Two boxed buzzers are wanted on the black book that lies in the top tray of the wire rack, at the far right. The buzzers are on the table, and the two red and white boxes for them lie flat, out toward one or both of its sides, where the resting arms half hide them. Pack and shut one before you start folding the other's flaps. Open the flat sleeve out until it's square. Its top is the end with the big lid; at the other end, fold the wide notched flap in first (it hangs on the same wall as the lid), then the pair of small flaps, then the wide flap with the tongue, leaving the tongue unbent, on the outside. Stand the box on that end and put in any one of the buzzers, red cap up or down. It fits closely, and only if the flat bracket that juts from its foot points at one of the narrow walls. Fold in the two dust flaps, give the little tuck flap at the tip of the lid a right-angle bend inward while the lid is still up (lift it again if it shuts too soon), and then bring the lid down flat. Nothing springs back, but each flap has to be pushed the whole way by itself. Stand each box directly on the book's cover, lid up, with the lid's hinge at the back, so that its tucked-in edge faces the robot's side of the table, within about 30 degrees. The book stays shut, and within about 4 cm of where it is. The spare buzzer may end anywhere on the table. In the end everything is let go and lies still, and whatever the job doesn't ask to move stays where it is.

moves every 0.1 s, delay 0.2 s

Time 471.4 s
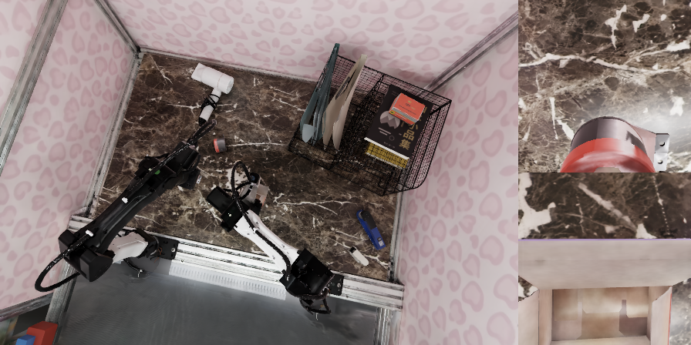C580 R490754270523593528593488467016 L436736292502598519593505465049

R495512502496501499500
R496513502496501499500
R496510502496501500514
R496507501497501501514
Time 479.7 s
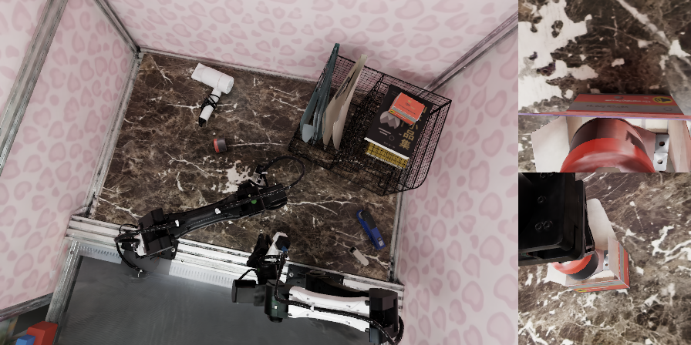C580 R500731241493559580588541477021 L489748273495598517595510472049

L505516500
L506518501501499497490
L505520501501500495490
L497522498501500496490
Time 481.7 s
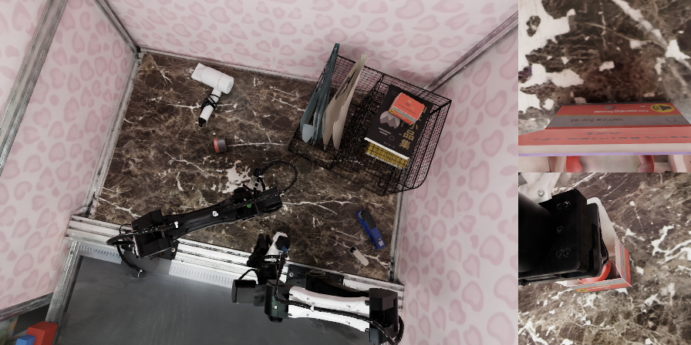C580 R500731241493559580588541477021 L490752272504598520596501472055

L493486501495501484500
L492488504493501482500
L497493506495501486500
L505496504497502491500
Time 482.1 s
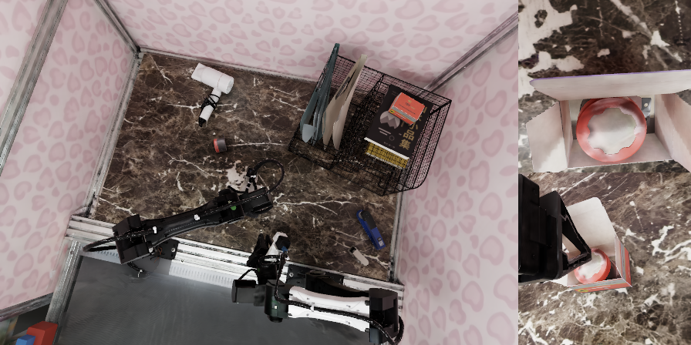C580 R500731241493559580588541477021 L486746270518597516596487473055

L510500501499503495500
L508503500499503498500
L505504501
L504504501
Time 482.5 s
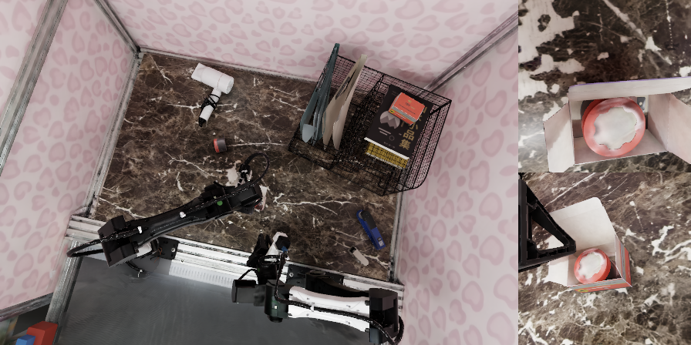C580 R500731241493559580588541477021 L486744271525596513594479474055

L503504501
L502504501
L502504501
L501504501
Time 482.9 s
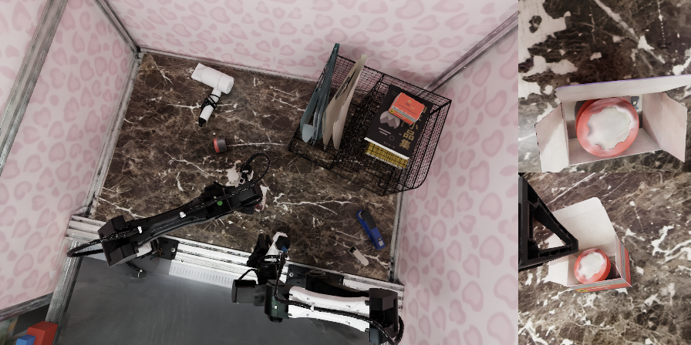C580 R500731241493559580588541477021 L487744271526596513594478472055

L501503501
hold
hold
L501498501
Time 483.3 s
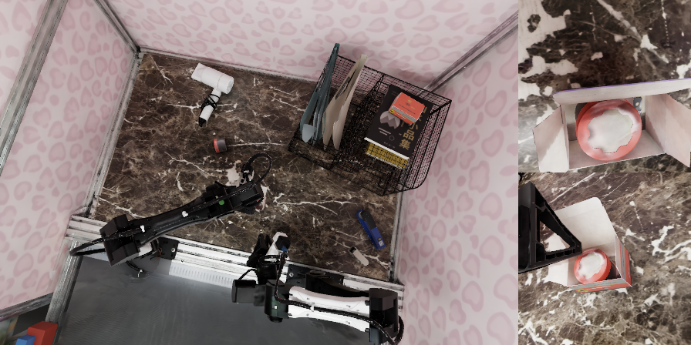C580 R500731241493559580588541477021 L487746271525596513594479472055

L501498501
L501498501
L501498501
hold
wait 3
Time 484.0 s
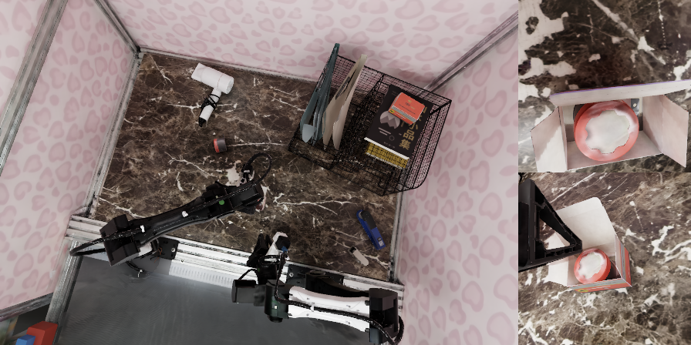C580 R500731241493559580588541477021 L487745272526596513594479472055

L499501500500499500521
L499502499500498500521
L499502500499497500533
L499503500499497500522
L499508500499497502512
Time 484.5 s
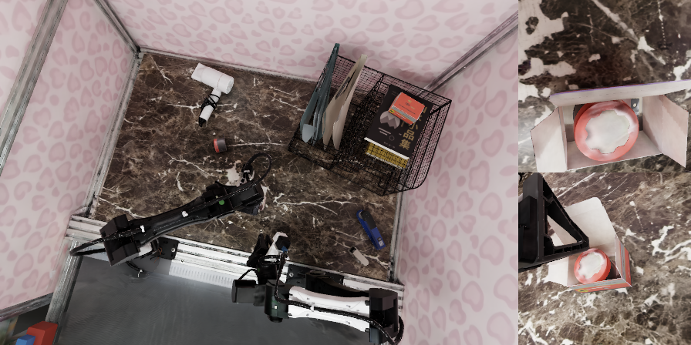C580 R500731241493559580588541477021 L487745272526596513594479473085

L500513499498498503500
L501516500498498504500
L502515501498498504500
L506508499
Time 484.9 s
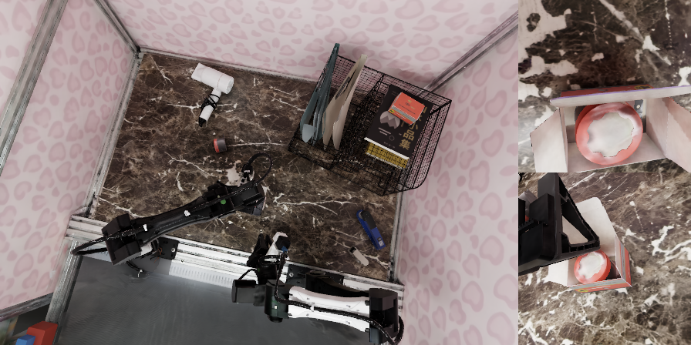C580 R500731241493559580588541477021 L487749271522597511595482474096

L510502498499498499500
L508499497
L508497496500499498500
L509495495
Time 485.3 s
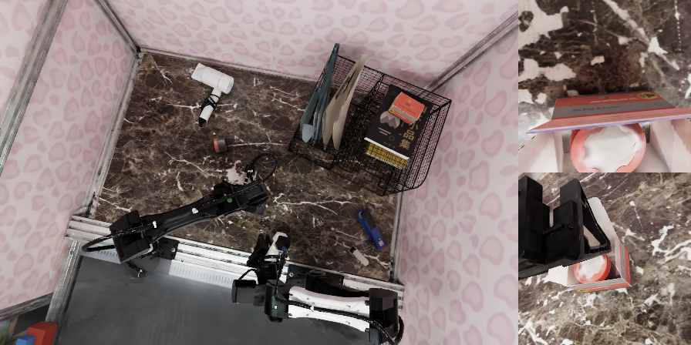C580 R500731241493559580588541477021 L489750272522597511595482475096

L511495495500499498500
L511496494
L508499495500499498500
L505501496
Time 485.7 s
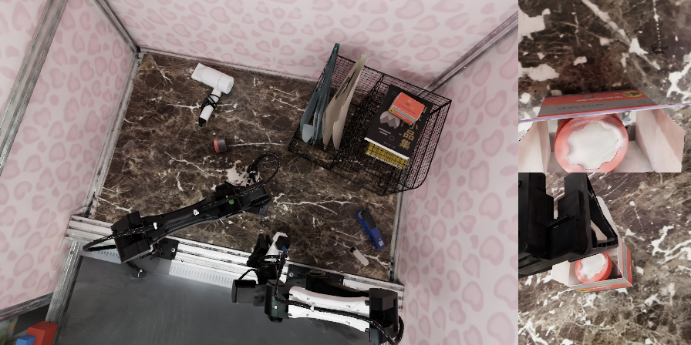C580 R500731241493559580588541477021 L492748271524596511595479475096

L503501497
L502501498
L502501498
L501501498
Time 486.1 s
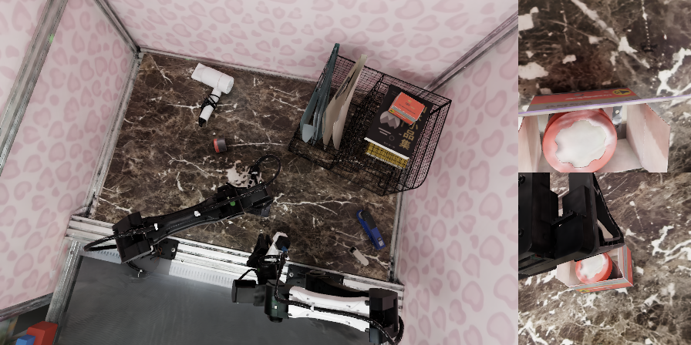C580 R500731241493559580588541477021 L493748270525596511594479475096

L501501498
L501501499
hold
hold
hold
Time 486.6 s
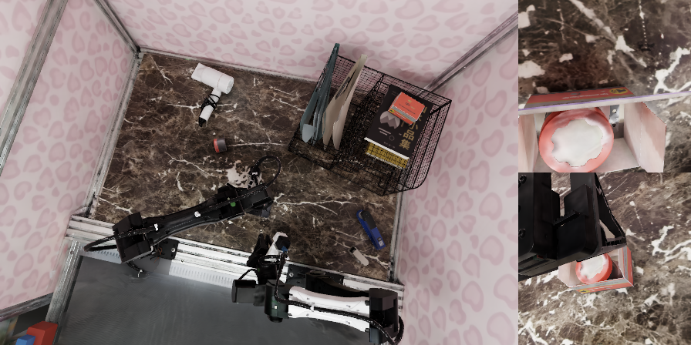C580 R500731241493559580588541477021 L494748270525596511594478475096

L499502500
L499502500
L499502500
L499502500
L499502499
L493507501502499509500
L488511502505498516500
L493513502506498518500
L499509503506498516500
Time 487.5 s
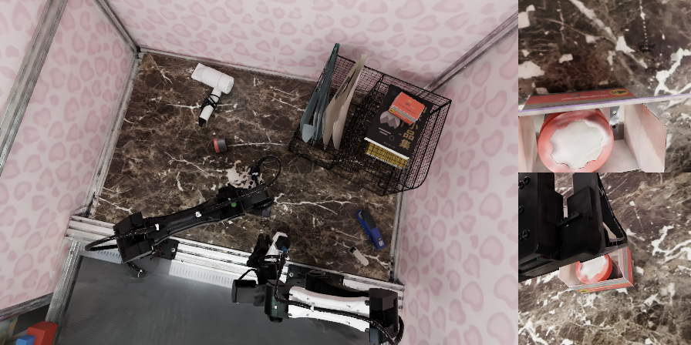C580 R500731241493559580588541477021 L493751270520597513595483475096

L499502504504498510500
L496497504503498506500
L494495503502498503500
L495494503501499503500
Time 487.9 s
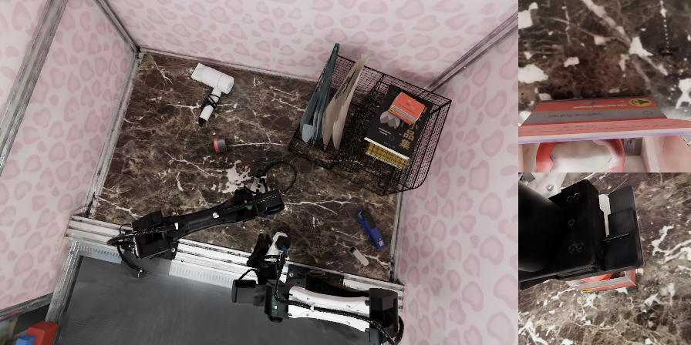C580 R500731241493559580588541477021 L495754270509598517597495475096

L496494502501499502487
L496495502501499502487
L496497502501499502480
L496499502500499502487
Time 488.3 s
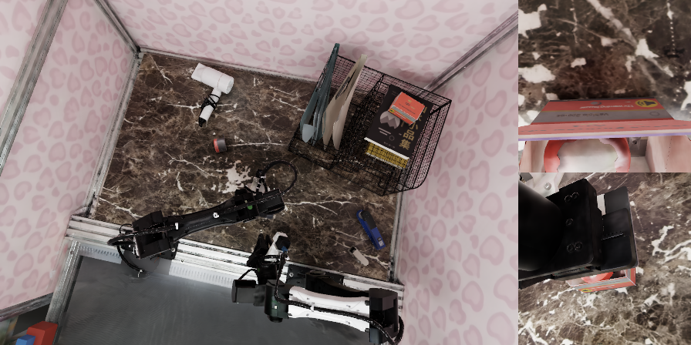C580 R500731241493559580588541477021 L494753270507598518597497476081

L497500501500499501481
L499502501500500501487
L498504501500500501470
L498506501500500501477
